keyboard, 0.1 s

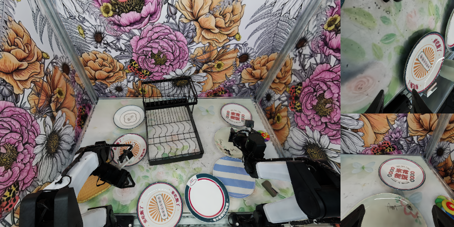R 372 676 460, 16 28 95, 99 -9 -14, 93. L -176 719 208, 56 82 -12, 76 -56 -33, 39. Camera 794, 0 76 65, 100 0 0

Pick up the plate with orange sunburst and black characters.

L> d1 f4 s4 k1 x1
